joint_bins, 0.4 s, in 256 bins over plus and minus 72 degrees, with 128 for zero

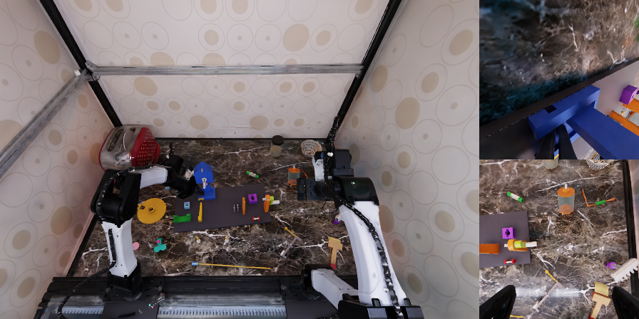R joints 0 62 74 -70 1 0, 250 -309 268, 52 0 -85, 0 -100 0, 95. L joints -14 119 72 -29 37 -24, 378 117 27, 6 -64 -77, 10 -76 64, 6. Camera -127 -56 885, 64 -1 -77, -1 -100 0

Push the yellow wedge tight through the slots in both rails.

128 128 128 128 128 128 254 133 123 129 119 129 135 15
